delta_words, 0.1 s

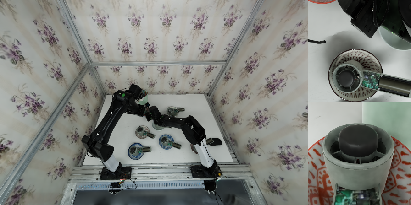R -55 815 571, -48 55 68, 81 -1 59, 36. L -98 615 429, 19 94 27, 94 -9 -32, 59. Camera 896, 0 76 65, 100 -1 0

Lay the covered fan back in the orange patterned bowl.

R right 1 down 2 tipaway 0 close 36 L right 0 open 1
